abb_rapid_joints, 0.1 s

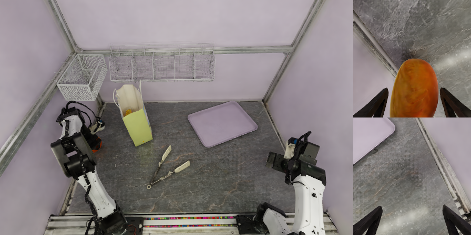R joints -30 50 45 -51 -4 -7, 212 -411 152, 52 -21 -83, -38 -93 0, 96. L joints 28 122 101 -62 -1 60, 384 517 64, 9 6 -99, -53 -84 -10, 84. Camera -121 57 881, 64 -1 -77, -2 -100 0
T_ROB_R: MoveAbsJ [-29.9,50.3,44.7,-50.6,-3.9,-7.1], vmax, fine, tool0;
T_ROB_R: g_MoveTo 96.3;
T_ROB_L: MoveAbsJ [28.4,122.3,101.3,-62.2,-0.7,60.5], vmax, fine, tool0;
T_ROB_L: g_MoveTo 84.4;

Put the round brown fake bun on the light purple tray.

T_ROB_L: MoveAbsJ [28.1,123.3,99.0,-59.1,-0.5,60.7], vmax, fine, tool0;
T_ROB_L: g_MoveTo 84.0;
